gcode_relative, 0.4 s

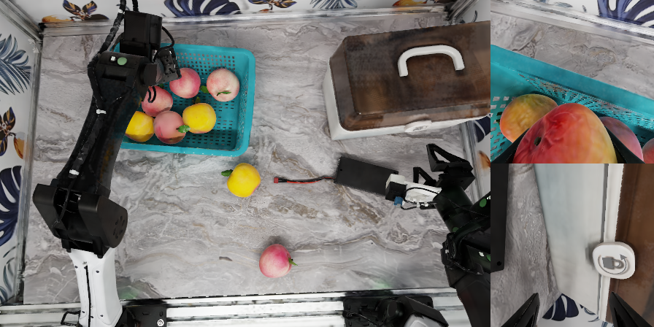R 328 -378 121, 86 6 -51, 52 -4 86, 68. L 585 209 92, 48 11 -87, 23 -97 0, 67. Camera 218 -2 787, 18 1 -98, -4 -100 -2

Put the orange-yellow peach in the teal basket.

T1 G91 G1 X-30.9 Y41.1 Z-0.9 A4.9 B8.4 C-1.2 S93.4
T2 G91 G1 X-17.1 Y-4.4 Z33.4 A0.0 B0.1 C-0.5 S82.4
